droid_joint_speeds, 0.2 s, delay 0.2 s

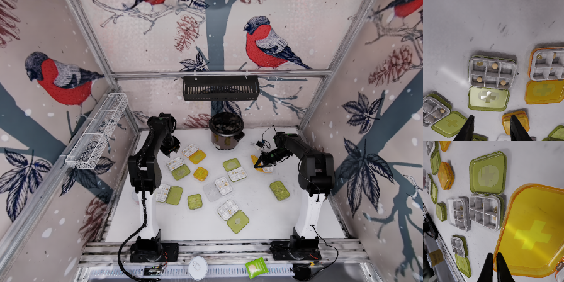R joints 0 122 94 -69 -43 -23, 382 -192 79, -8 69 -72, 32 -67 -67, 3. L joints -4 129 125 -84 2 -44, 446 269 121, 4 -1 -100, 65 -76 3, 36. Camera -118 50 887, 65 0 -76, -1 -100 -1

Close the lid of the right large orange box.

[-0.10, 0.21, 0.10, -0.24, -0.12, -0.19, 1.00, 0.00, 0.00, 0.00, 0.00, 0.00, 0.00, 0.61]
